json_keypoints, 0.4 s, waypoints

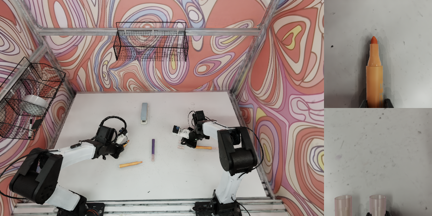R 336 -178 16, 13 47 -87, 96 -28 -1, 14. L 300 170 15, 40 -28 -87, -57 -82 0, 14. Camera -120 -54 878, 63 -1 -77, -1 -100 0
{"right": {"points": [320.3, -234.1, 120.5, 319.4, -173.0, 15.8, 351.9, -182.4, 15.6]}, "left": {"points": [252.6, 203.2, 120.3, 290.2, 155.4, 15.4, 309.9, 183.6, 15.3]}}

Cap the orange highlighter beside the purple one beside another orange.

{"right": {"points": [295.3, -212.6, 176.2, 316.8, -153.0, 73.9, 336.0, -157.2, 77.4]}, "left": {"points": [264.4, 194.6, 181.6, 291.6, 148.1, 73.9, 305.8, 162.1, 73.3]}}
